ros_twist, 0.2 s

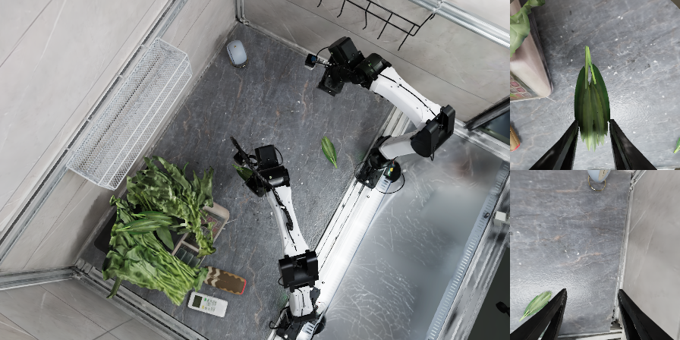R 318 -406 210, 46 -12 -88, 12 -97 20, 70. L 343 3 141, 29 2 -96, -17 -98 -7, 43. Camera 235 199 1312, 11 -19 -98, -86 -50 0

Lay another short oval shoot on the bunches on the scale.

right_twist: {linear: {x: 0.000, y: 0.000, z: 0.000}, angular: {x: 0.00, y: 0.00, z: 0.00}}
right_gripper: {position: 0.070}
left_twist: {linear: {x: 0.167, y: 0.206, z: 0.093}, angular: {x: -0.10, y: -0.31, z: 0.95}}
left_gripper: {position: 0.040}
